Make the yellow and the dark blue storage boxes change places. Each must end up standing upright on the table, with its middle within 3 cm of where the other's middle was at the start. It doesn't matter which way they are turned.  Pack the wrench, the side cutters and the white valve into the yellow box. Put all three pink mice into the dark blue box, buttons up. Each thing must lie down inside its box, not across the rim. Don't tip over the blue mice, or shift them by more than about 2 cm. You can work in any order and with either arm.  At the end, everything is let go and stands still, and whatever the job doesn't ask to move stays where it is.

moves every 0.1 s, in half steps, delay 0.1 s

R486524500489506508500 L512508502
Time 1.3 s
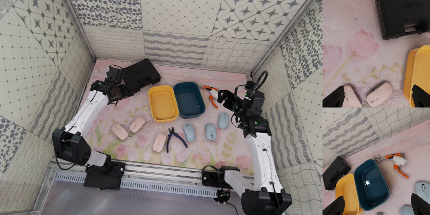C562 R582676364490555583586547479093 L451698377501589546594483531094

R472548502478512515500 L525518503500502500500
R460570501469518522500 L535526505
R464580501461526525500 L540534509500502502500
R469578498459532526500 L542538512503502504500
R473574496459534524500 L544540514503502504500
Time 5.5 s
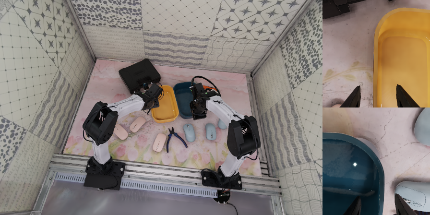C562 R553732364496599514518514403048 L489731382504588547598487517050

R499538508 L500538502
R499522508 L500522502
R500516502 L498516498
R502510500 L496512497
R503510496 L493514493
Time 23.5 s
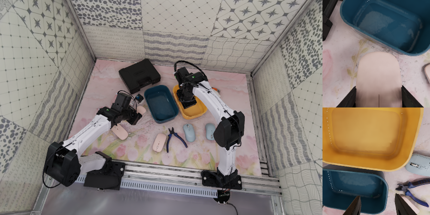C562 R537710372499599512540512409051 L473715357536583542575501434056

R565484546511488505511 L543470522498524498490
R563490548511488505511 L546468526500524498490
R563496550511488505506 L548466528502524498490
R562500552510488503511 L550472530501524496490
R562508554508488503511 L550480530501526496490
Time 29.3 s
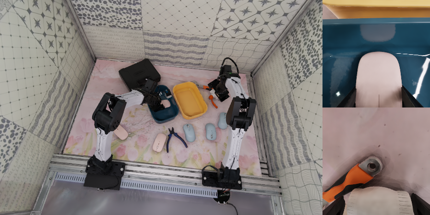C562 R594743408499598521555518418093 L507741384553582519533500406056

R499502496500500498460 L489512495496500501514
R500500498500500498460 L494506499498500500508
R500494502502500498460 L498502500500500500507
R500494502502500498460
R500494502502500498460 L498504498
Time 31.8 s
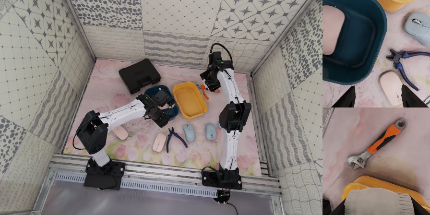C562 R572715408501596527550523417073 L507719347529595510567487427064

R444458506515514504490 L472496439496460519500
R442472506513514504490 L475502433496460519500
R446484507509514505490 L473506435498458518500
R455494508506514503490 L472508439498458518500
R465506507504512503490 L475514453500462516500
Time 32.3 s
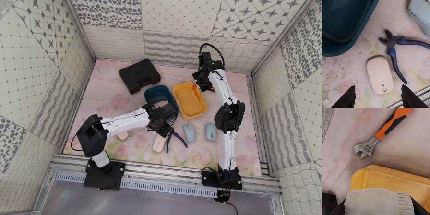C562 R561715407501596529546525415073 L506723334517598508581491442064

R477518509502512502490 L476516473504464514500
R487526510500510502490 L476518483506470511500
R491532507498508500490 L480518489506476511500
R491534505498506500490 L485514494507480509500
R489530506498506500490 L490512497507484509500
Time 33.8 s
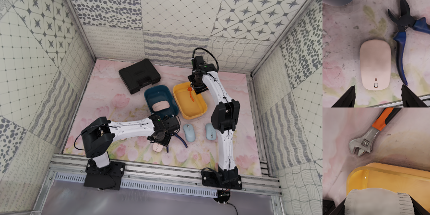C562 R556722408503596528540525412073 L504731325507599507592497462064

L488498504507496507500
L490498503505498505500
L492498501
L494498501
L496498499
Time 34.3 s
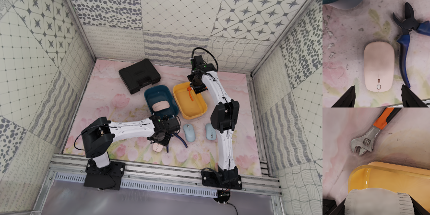C562 R555722408503596528539525412073 L503731325504599511593500463064

hold
hold
hold
hold
R500528500498502500490 L503522492
R498560498494504499490 L502548484
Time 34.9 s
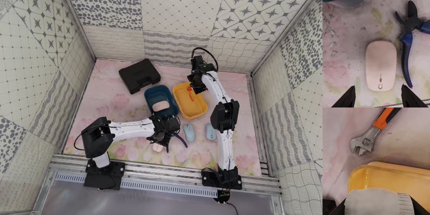C562 R555722408503596528539525411073 L503731325503599511593501463064

R500562498492504499490 L502548486
R497580496490504497490 L507552489
R496586497490504497490 L514550496503500494500
R496578497492504497490 L514546498503500494500
R496570497492504499490 L510542501
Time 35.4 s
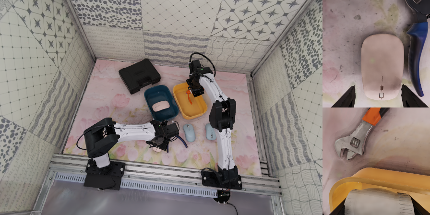C562 R555734408505597523538519409073 L501740322502599510593502463064

R496554497 L513524504501500494500
R498542498 L509516505
R497528496 L506508503
R497520496 L504508503
R497516494 L502508502
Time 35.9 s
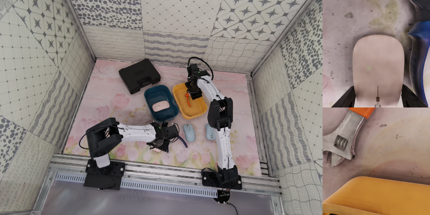C562 R555741408505598521536518409073 L502743322504599511593500462064

R499516492 L502508502
R499516490 L502506500
R499516490 L500504500
R499510492498500500514 L500502498500500500460
R497504496500500500509 L500502498500500500460
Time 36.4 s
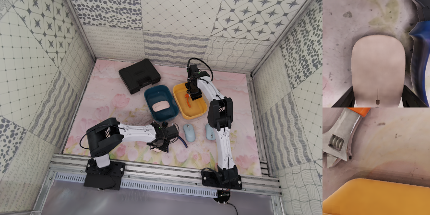C562 R555743408505598520536517408073 L502744322504599511593500462060

R498502498500500500508 L500500498500500500460
R499500496 L500500500500500500460
R499500496 L500500500500500500460
hold
R499470496 L500488500
R499440496 L500476500
R498430500 L502474502
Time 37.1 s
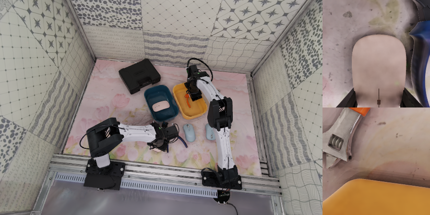C562 R555743408506598520536517408082 L502744322504599511593500462056

R499410504506498503500 L503466504
R500408498508498503500 L504456503
R501396492510498503500 L509450505
R498394500515498504500 L511452507503500494490
R497380508521484503494 L511440509503500494490
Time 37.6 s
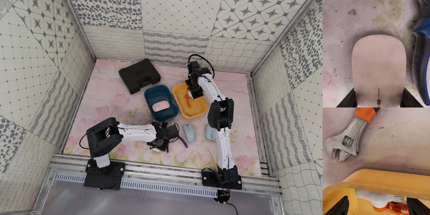C562 R555734407506598520536517408082 L501743322501600510593502462056

R499380510521472503494 L512430511503500494490
R503392510518458500493 L512418516503502494490
R506402511518448498500 L509412519503502494490
R510412513518442496494 L503414520501504496490
R518418516518440496500 L499416520
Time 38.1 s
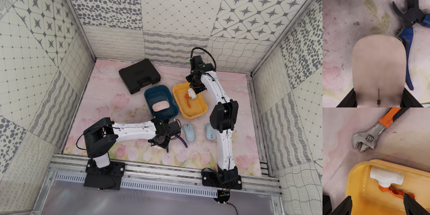C562 R554721408501596528552523418072 L504734323503599511593501462056

R527426521517440494494 L499422522499512496490
R531430524519440493500 L499426524497518496490
R530436526521438493495 L498428527497522496490
R528440528521438493500 L500428528497524496490
R526444531523438493495 L502436528497526496490
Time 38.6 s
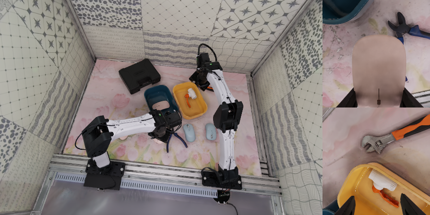C562 R558718410496595530577522440064 L504724329504600509590501456056

R526450531523438493500 L502444530497526496490
R525456533523436493495 L502454532496526497490
R524462531523436493500 L502462532496526499490
R522468531523436491495 L505468534496528499490
R520474532523436491500 L507470533496528499490
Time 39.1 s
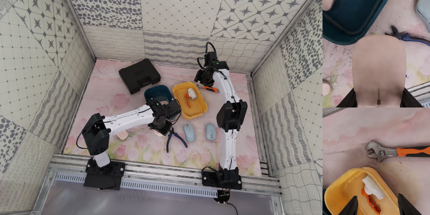C562 R564717413490594532593520470056 L505716336506600507583499445056

R518482530523436491495 L507472535496528497490
R520488530521438491500 L507476537497528496490
R520498530521438491495 L507478535497528496490
R520506530521438489500 L509478537497528494490
R520512530521438489495 L509480537497528494490
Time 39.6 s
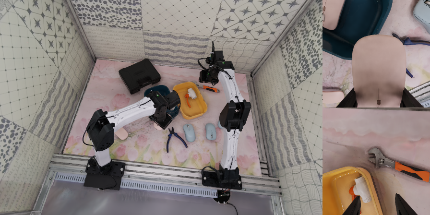C562 R568716416484592536599515505049 L505714343507600505575498433056

R518520528519438489500 L509480539497528494490
R520524526519438489495 L509482539497528494490
R520526526519438491500 L511484539497528492490
R518522526521438491500 L509486539497528492490
R516522526521438491500 L509488539497528492490
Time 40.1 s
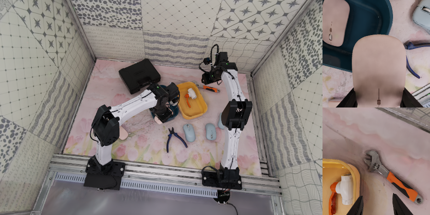C562 R572720418479590537592506538042 L506714351508600502564496424056

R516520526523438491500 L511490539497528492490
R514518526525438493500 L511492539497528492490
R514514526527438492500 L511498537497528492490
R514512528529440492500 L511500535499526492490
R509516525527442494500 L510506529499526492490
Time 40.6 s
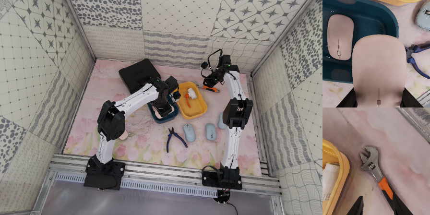C562 R575727420473589537574496567042 L507716359510600499553494415056

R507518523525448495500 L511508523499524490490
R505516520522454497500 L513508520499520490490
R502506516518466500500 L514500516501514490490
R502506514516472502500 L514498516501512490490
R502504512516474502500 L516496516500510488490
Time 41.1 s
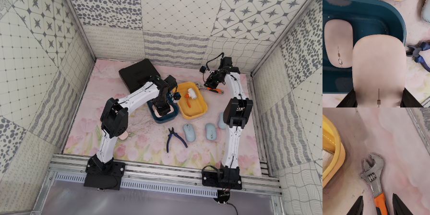C562 R577731422468587537555485582042 L506720362509599495543492410056

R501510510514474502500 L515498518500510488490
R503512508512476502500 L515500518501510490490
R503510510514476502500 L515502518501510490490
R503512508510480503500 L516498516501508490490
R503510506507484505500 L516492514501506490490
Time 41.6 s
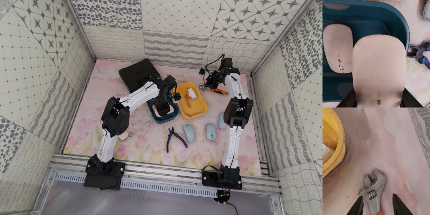C562 R577733422466586538544479587042 L506723364510599494538491408056

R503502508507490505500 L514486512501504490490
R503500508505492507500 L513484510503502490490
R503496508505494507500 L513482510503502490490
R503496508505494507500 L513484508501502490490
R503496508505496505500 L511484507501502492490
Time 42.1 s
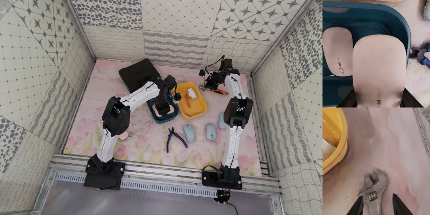C562 R577735422464585538541478589042 L507723364511599494536490407056

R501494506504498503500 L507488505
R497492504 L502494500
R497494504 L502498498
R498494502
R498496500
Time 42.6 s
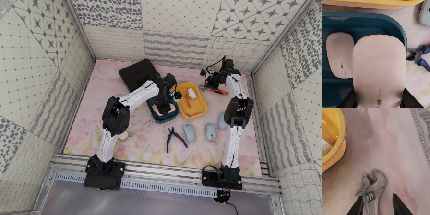C562 R577735423461584539540477589042 L508722365514599494535489407056

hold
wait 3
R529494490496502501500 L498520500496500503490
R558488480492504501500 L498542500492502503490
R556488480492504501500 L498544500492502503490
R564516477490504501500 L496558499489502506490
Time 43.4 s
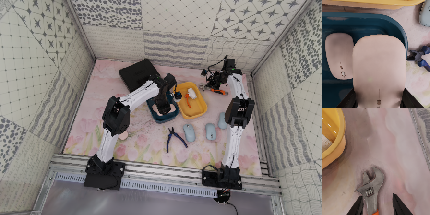C562 R581733423462584539541477588042 L508723365514599493535489407056

R557552472484502502500 L494562497489502506490
R537558473484498504500 L493556495489502506490
R523570477484496504500 L493556493489502506490
R512570482486496504500 L493558491488502504490
R504558487490496503500 L491556491488502504490
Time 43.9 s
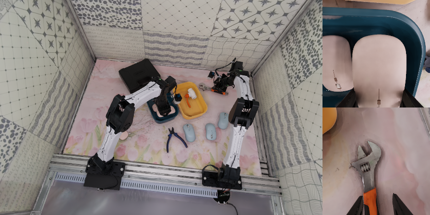C562 R591738420462585536543482588042 L509731366513599489534486407056

R501550490490498503500 L490556489490502503490
R501534494494498501500 L491548491492502503490
R501524494 L493544491494500503490
R501516496 L493534491494500503490
R503512496 L493528491494500503490
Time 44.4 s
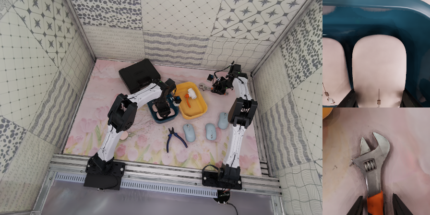C562 R591744419461586533542485590042 L509737366512598487534484407056

R501512496 L490524489494500503490
R501514494 L490522489493500505490
R501512494 L488522487493500505490
R501512496 L488520487493500505490
R501508496496500503460 L490516489495500505514
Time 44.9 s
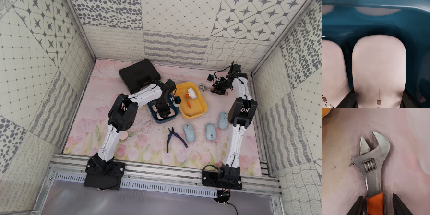C562 R591745419461586532542485590042 L509739366512598487534483407056

R502506498498500502460 L493510491496500503507
R504504499498502500478 L495506495498500502506
R502504498498502500477 L496504497
R502504500498502500477
R502504500
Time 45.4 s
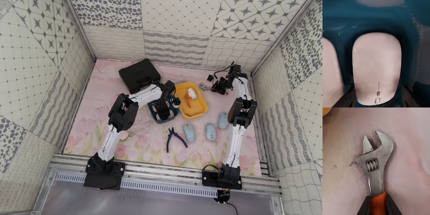C562 R591745419461586532541486590024 L508740365511598485534482408063

hold
R502488500502502500490 L498470498
R502474500 L496440499
R502468498 L496430499
R500456498504502499490 L492408501502498498500
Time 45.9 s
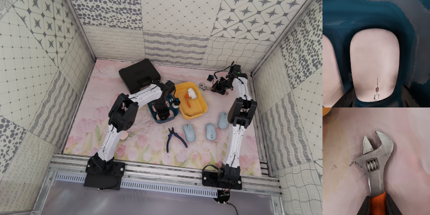C562 R591745419461586532541486590024 L507739364510598483534481408063

R500444498506502499490 L483394496502496500500
R500430498508502499490 L475378491504492499500
R500432498508502499490 L481394493506494497500
R496408497510504501490 L472402488506480501500
R492382497512504500490 L464412485505464505500
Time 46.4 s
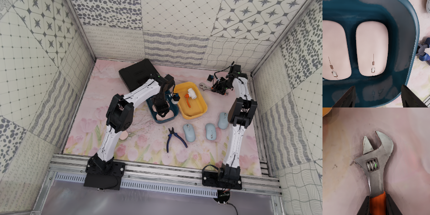C562 R591745418461586531542486590024 L505726364509598482536480409063

R486360498514504500490 L449422483505450509500
R482340502518506498490 L439428480508444511500
R483352508520506497490 L449446485507456509504
R479346509522508497490 L450460487508456511500
R473346506520510497490 L448472487508452511500
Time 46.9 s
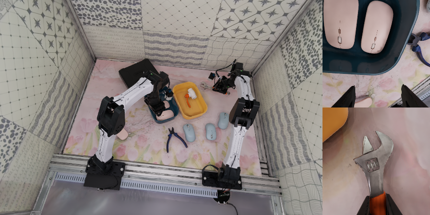C562 R590737415461587530545490589024 L497717360508598484558483420065

R459350497514514498490 L439482482508446513500
R448352489510516499490 L440480488513442510500
R439362484506520499490 L445480493517440508506
R437370478502522500490 L447484497519438507506
R436390472502526500490 L449488499519438507506
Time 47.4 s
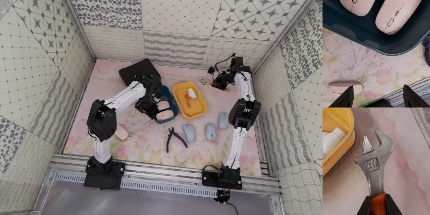C562 R584724414464587532553491584024 L486718355503599485580488442070

R435410468502528500490 L449490499519438509500
R435422468504530499490 L449490499519438509500
R437422478510530499490 L449490499519438509500
R440422488516532498490 L447490499519438507505
R442424490520534499490 L447492499519438507505
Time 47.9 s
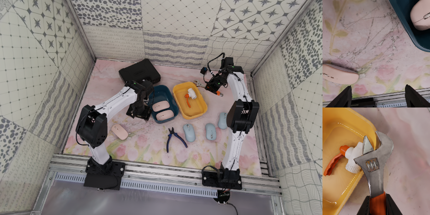C562 R572722405468591526565501576024 L476720350501599489596496473075

R442426492522534499490 L445492499521438507506
R441428496522534499490 L445494499521438509500
R441428498524534501490 L445494497521438509500
R441430498524534501490 L445494497521438509500
R441432494525536503490 L443496498521438507505
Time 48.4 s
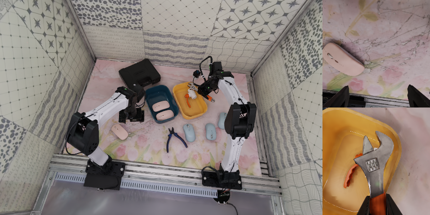C562 R561724398475593528577502564024 L465722347499600493600502508081

R441430496527536502490 L441498498523438507505
R439432496529536504490 L439500498523438507500
R439434496529536504490 L439502496523440509500
R444438502529534504490 L441504498521442507500
R450442507529532504490 L445506499521448507500
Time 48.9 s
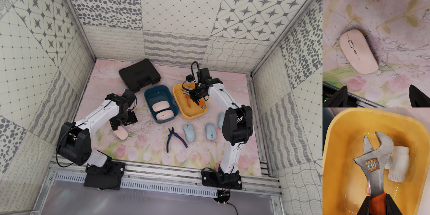C562 R549726391482593530587501549024 L454725343496600498590504543085

R461442511529528506490 L452504502521456507500
R470440514529524506490 L463504507519464507500
R474436518529520506490 L471504510517470506500
R477430521531516506490 L475504511517474506500
R477428521531514506490 L477504511517478506500
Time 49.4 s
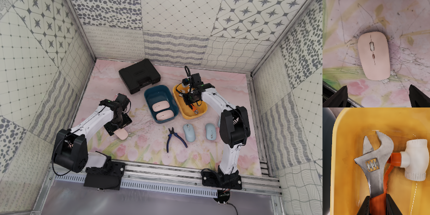C562 R543731388486594532593501538024 L447729340494600501578504562085

R476430519529512504490 L477500511517480506500
R476430519529510504490 L480500513515480506500
R476430517529510504490 L479500511515480506500
R480432519527508504490 L481498511513484506500
R485428520527506504490 L484494512513488506500
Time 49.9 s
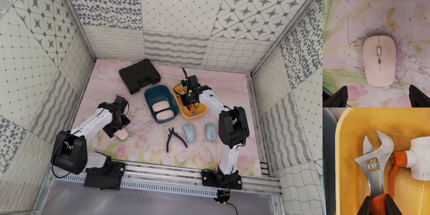C562 R541732387488593534594500533024 L445732339494600503572503570085

R489424524529504504490 L486488514513492506500
R489424524529504504490 L488488514513494506500
R489424522527504504490 L487488512511494507500
R489422522527504504490 L487488510511494507500
R489426522525502505490 L491490509509496505500
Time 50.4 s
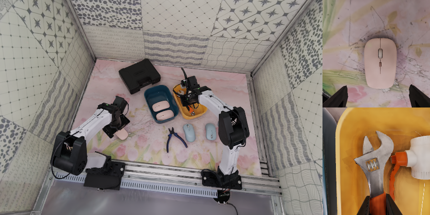C562 R540731387488592537595500531024 L444732340493600505570501572085

R492444517519500504490 L493494505504498503500
R497470510510500503490 L496498503
R501492504
hold
R500504500
